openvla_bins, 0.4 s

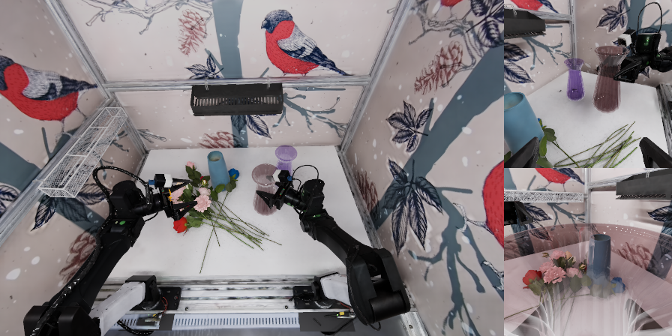R 47 65 767, -85 -36 39, 53 -65 54, 75. L -212 83 704, 90 -28 34, 43 68 -60, 94. Camera 871, -2 -64 -77

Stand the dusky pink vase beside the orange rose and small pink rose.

69 158 108 113 94 84 148 167 125 114 134 147 141 255
